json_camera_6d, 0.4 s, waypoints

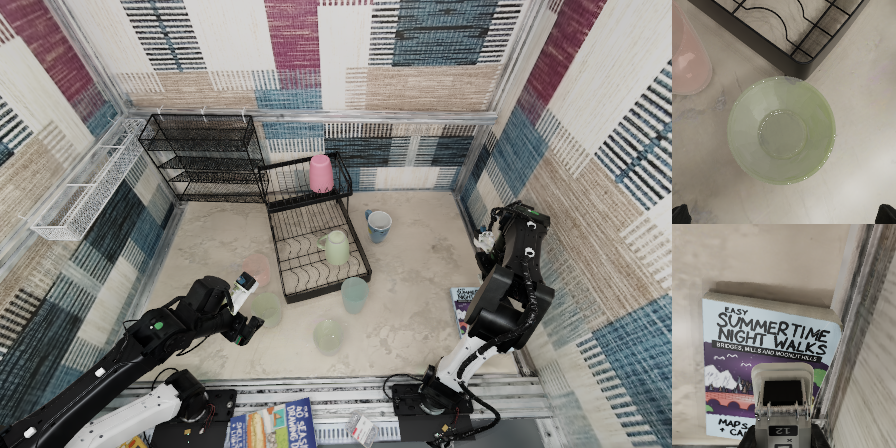R 436 151 825, 10 66 75, 99 -16 1, 24. L -232 231 757, 34 15 93, 82 44 -37, 93. Camera 882, -1 -63 -78
{"right": {"position": [0.436, 0.151, 0.825], "rotation": [-0.122, -0.737, 0.665, 0.988, -0.155, 0.009], "gripper": 0.024}, "left": {"position": [-0.232, 0.231, 0.757], "rotation": [0.467, -0.884, -0.031, 0.816, 0.444, -0.370], "gripper": 0.093}}

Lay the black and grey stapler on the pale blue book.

{"right": {"position": [0.426, 0.175, 0.831], "rotation": [-0.166, -0.671, 0.722, 0.986, -0.135, 0.102], "gripper": 0.000}, "left": {"position": [-0.232, 0.232, 0.757], "rotation": [0.470, -0.882, -0.024, 0.816, 0.445, -0.370], "gripper": 0.093}}
